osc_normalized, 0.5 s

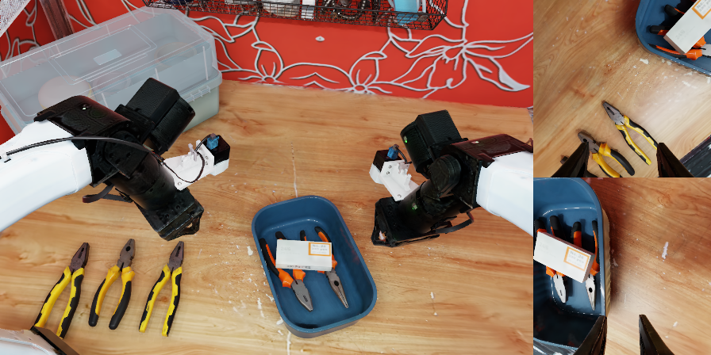R 280 -151 117, 14 26 -95, 42 -89 -19, 28. L 247 173 167, 25 -18 -95, -70 -71 -5, 61. Camera -109 1 724, 62 7 -78, 13 -99 1

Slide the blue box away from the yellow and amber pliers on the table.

[0.017, 0.105, -0.020, 0.001, 0.001, 0.002, 0.44, -0.043, 0.280, 0.045, -0.056, -0.037, 0.232, -0.27]
